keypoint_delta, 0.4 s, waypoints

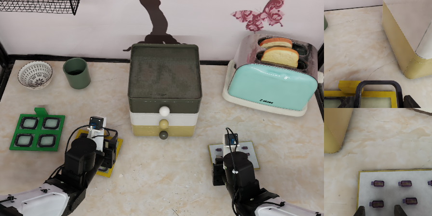R 195 821 347, -6 61 79, 100 -1 8, 33. L -149 785 395, 22 46 86, 97 -1 -24, 49. Camera 867, 1 84 54, 100 -2 0

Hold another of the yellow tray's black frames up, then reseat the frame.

R500509504493492506502492507 L495525499483519494513516487
